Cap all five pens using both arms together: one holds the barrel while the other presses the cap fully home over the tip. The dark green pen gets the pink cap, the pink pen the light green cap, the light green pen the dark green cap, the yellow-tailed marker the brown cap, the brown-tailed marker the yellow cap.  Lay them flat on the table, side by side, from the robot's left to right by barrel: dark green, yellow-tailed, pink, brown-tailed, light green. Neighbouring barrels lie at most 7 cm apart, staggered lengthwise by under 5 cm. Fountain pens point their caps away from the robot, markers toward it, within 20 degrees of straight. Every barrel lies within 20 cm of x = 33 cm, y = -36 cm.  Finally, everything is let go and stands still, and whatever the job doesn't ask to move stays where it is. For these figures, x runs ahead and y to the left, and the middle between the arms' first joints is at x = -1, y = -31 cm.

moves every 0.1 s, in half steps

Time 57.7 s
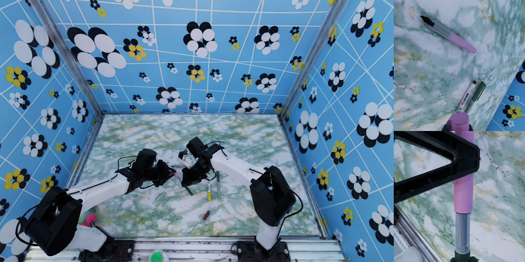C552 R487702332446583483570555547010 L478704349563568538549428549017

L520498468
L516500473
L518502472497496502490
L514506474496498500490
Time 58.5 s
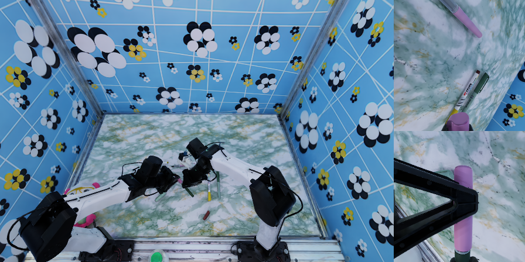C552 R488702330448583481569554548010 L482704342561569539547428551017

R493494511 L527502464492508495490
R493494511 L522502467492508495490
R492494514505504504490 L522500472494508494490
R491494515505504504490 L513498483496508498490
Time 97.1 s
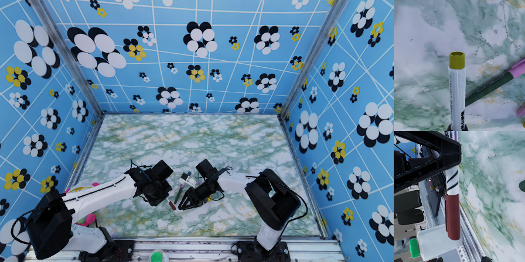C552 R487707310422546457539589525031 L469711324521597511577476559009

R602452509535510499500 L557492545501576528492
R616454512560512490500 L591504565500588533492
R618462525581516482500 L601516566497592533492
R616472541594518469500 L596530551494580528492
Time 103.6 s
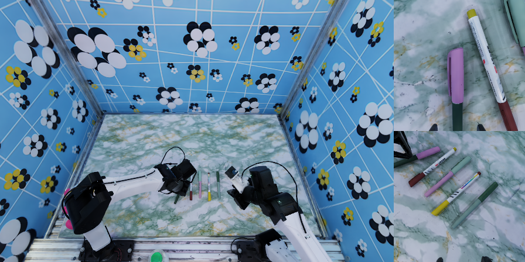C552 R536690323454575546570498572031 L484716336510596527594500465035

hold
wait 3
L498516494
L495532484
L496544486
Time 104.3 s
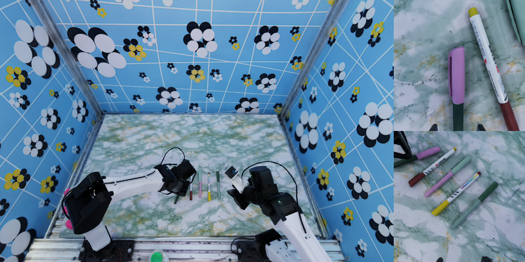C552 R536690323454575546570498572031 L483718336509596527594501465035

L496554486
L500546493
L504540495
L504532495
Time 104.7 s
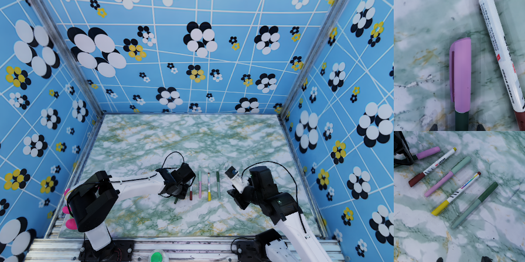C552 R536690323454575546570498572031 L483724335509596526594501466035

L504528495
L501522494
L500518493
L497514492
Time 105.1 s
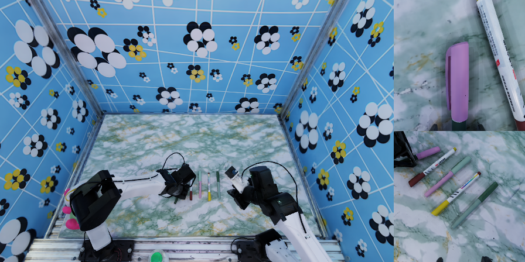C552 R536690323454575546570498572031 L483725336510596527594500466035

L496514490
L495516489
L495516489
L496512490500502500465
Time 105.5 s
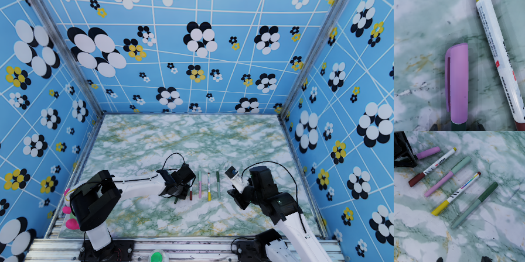C552 R536690323454575546570498572031 L484725336510595528594500466025

L495512489498502501465
L494512487497504502487
L493512485495502503491
L493508485495502503491
L493502485495504503491
L493478485495502503491
L493452485495502503491
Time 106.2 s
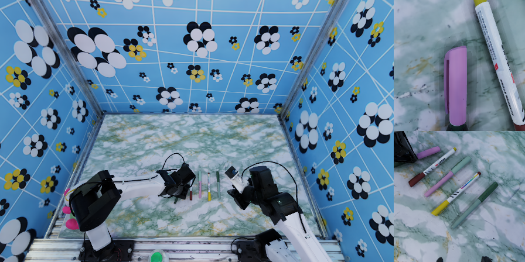C552 R536690323454575546570498572031 L483725336510595529594500466010

L495422496494488502491
L505392511497472499491
L517414534501452494491
L514454545504436495491
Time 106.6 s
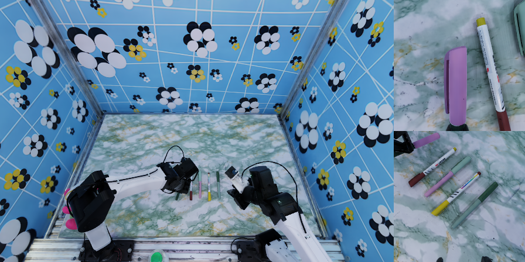C552 R536690323454575546570498572031 L485715338507596529598499479010

L499512532500446500491
L490552518498462504491
L491548508499478503491
L498534511503486498491
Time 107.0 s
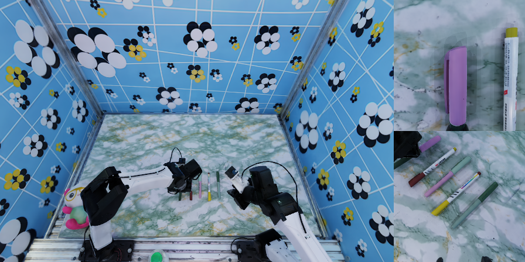C552 R536690323454575546570498572031 L485723339499596526600502496010

L502512515505492497491
L505500516507494496491
L505492516505496497491
L501492513506498498491
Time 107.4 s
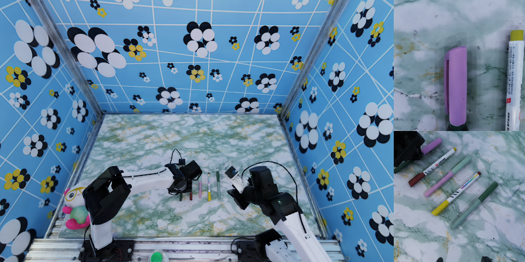C552 R536690323454575546570498572031 L485725340500596527600500498010

L500492512
L499492510
L501500509
L500506507
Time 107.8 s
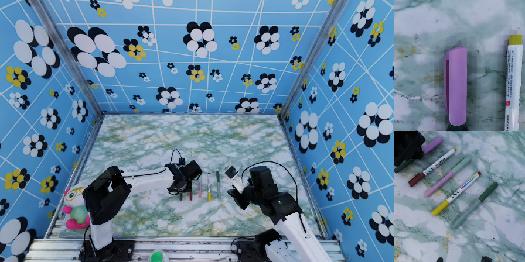C552 R536690323454575546570498572031 L485724341500596529600500498010

L500506504502498499519
L499506503500498500519
L497500502498498501515
L497496502
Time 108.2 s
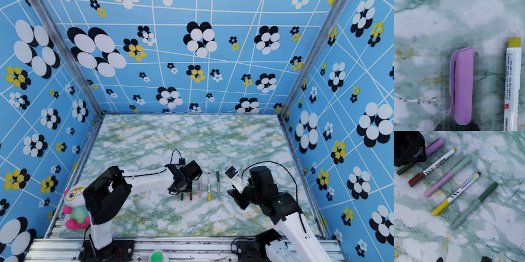C552 R536690323454575546570498572031 L485725341500596529600500499028

L497466502
L498438501
L499440503
L502448503
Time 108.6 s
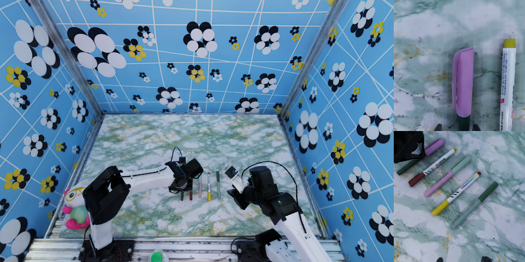C552 R536690323454575546570498572031 L485722341499596528600501499028

L498462501
L498468501
L502468503
L504468507504500495500
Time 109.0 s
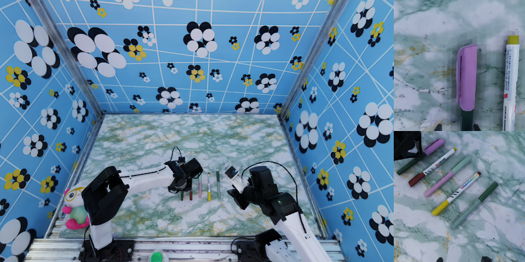C552 R536690323454575546570498572031 L484720340498596527600503499028

L504470507504500495500
L504480507
L502492503
hold
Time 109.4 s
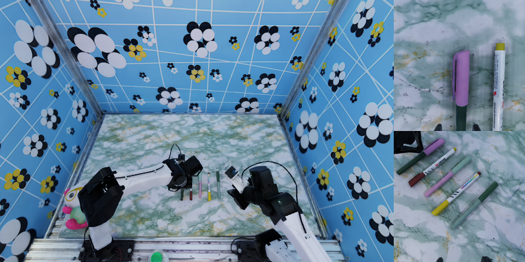C552 R536690323454575546570498572031 L485717341500596529600500499028

L499504498
L499504498
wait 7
L496490490502512496500
L493476481506524491500
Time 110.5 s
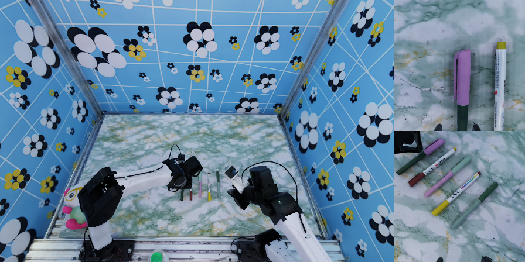C552 R536690323454575546570498572031 L485717341500596529600501497028

L482446460516548485500
L483418447525570480500
L488400439534586476500
L497396438542594476500
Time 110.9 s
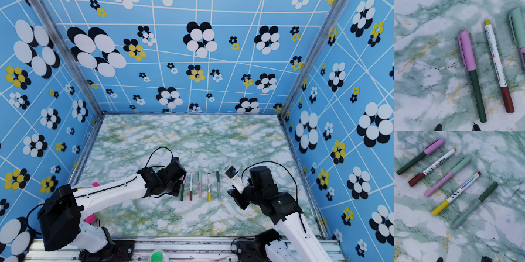C552 R536690323454575546570498572031 L477704333518590539595494469028

L503414441542588480500
L508430445541582486500
L512450459532564491500
L515464467527552495500
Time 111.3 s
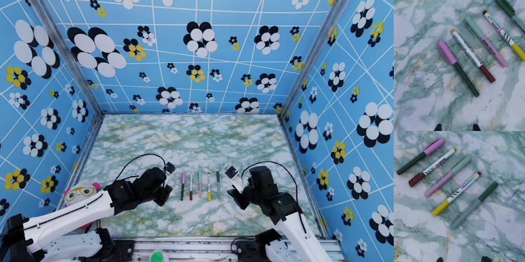C552 R536690323454575546570498572031 L474692325539580546578497438028

L519482478517536497500
L520494487510524496500
L521500492504516495500
L519500493501512494500
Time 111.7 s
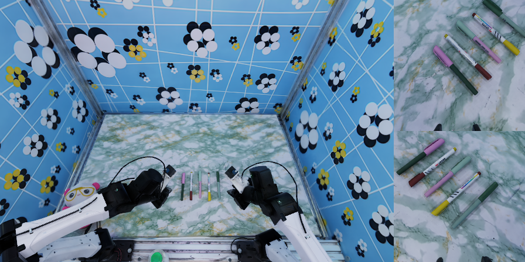C552 R536690323454575546570498572031 L474691324542578546572501431028

L519500493501510494500
L520498494501508494500
L516500495501506494500
L512500497500504496500
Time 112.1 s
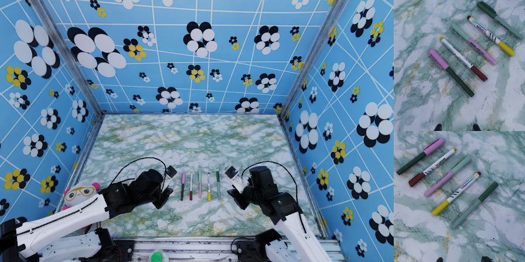C552 R536690323454575546570498572031 L476690323545577545570501429028

L506500498
hold
hold
hold
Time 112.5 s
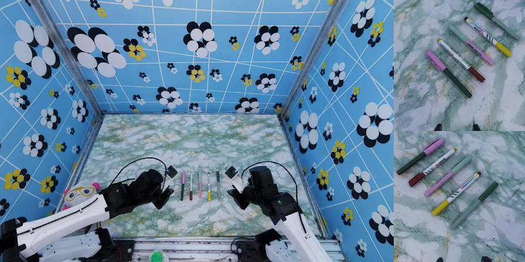C552 R536690323454575546570498572031 L476690323546577544570500428028

hold
hold
hold
hold
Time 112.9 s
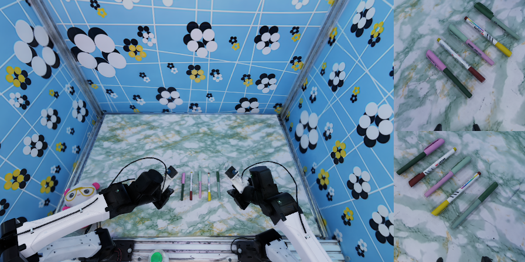C552 R536690323454575546570498572031 L476690323546577544570500428028

hold
hold
hold
hold
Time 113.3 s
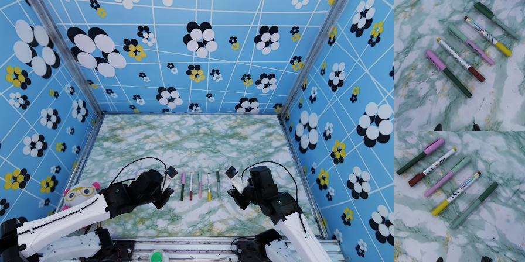C552 R536690323454575546570498572031 L476691323546577544570500428028

hold
hold
hold
hold
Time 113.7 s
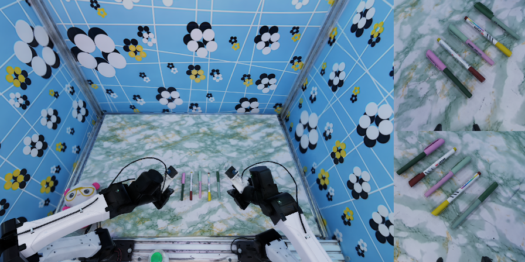C552 R536690323454575546570498572031 L476691323546577544570500428028

done
